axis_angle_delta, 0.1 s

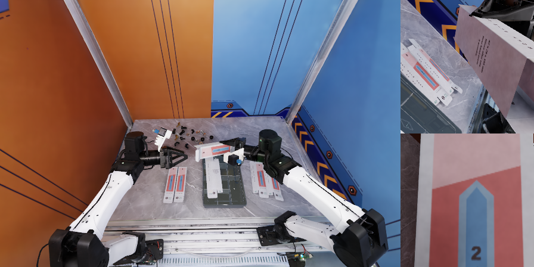R 283 -79 299, 47 86 -19, 55 -11 83, 48. L 262 84 305, 11 -98 -18, -72 -20 67, 79. Camera -123 35 847, 67 -4 -74, -10 -99 -3

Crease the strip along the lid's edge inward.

right position: 1.3 -0.9 -1.2; rotation: -0.64 0.09 -0.76 6.0; gripper: 3.6
left position: -0.6 0.3 2.4; rotation: -0.15 0.97 0.17 30.3; gripper: 7.9
